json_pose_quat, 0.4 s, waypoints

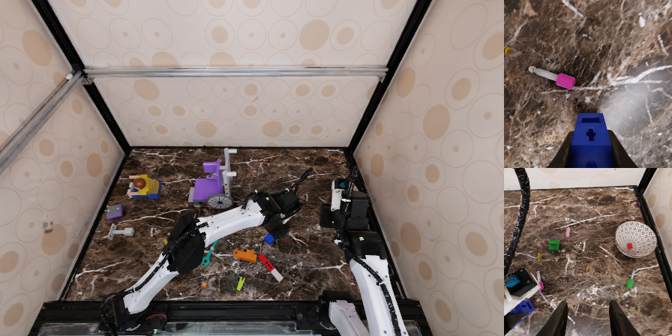R 279 -320 211, 76 -4 -65, -5 -100 0, 41. L 274 -161 54, 16 -21 -96, -78 -62 1, 30. Camera -109 -58 888, 64 -1 -77, 0 -100 1
{"right": {"position": [0.279, -0.320, 0.211], "rotation": [0.010, 0.909, -0.024, 0.417], "gripper": 0.041}, "left": {"position": [0.274, -0.161, 0.054], "rotation": [0.061, 0.893, -0.430, 0.119], "gripper": 0.030}}

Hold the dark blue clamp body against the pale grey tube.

{"right": {"position": [0.306, -0.254, 0.199], "rotation": [-0.192, 0.934, -0.091, 0.287], "gripper": 0.040}, "left": {"position": [0.327, -0.134, 0.127], "rotation": [0.192, 0.813, -0.495, 0.241], "gripper": 0.025}}
